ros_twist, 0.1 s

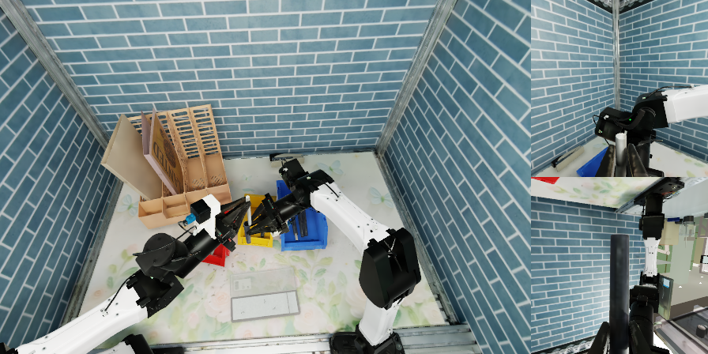R 263 -1 259, -36 90 -24, -93 -37 -1, 14. L 253 2 395, 61 -76 23, -78 -63 -1, 8. Camera -61 -36 888, 62 -2 -79, -6 -100 -2

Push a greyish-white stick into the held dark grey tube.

right_twist: {linear: {x: 0.000, y: 0.000, z: 0.000}, angular: {x: -0.01, y: -0.02, z: -0.01}}
right_gripper: {position: 0.000}
left_twist: {linear: {x: 0.000, y: 0.000, z: 0.000}, angular: {x: 0.00, y: 0.00, z: 0.00}}
left_gripper: {position: 0.004}
